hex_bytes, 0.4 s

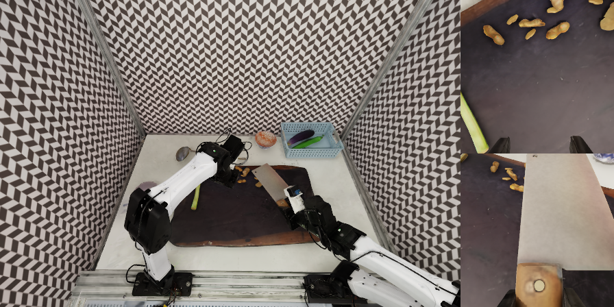R 214 733 341, -41 60 69, 86 1 50, 36. L -11 692 427, 10 96 25, 91 1 -40, 47. Camera 865, 1 77 63, 100 -1 0

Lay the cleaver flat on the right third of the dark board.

7B79F18386387FD961FFF9469A69E879B7D196B865
